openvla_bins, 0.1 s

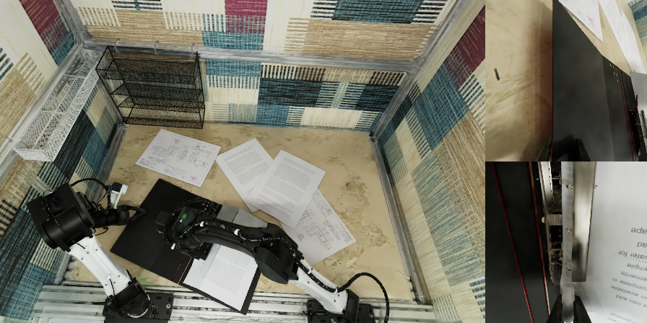R -147 301 921, -2 58 81, 92 32 -21, 8. L -369 182 1009, 75 -6 66, 64 -17 -75, 18. Camera 967, 3 -57 -82

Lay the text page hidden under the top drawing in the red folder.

128 128 128 128 128 128 0 128 128 128 128 128 128 37
